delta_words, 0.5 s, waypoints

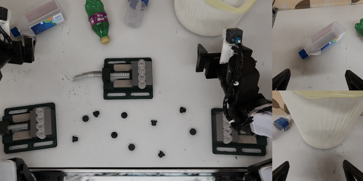R 221 770 397, -10 38 92, 99 5 9, 94. L -343 774 427, 9 63 77, 99 1 -13, 94. Camera 878, -1 94 33, 100 1 0

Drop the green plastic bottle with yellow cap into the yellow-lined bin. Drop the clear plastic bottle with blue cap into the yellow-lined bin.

R left 117 down 1 away 44 tipnear 8 ccw 5 tipleft 3 L left 15 down 3 away 68 tipnear 11 cw 40 tipleft 6
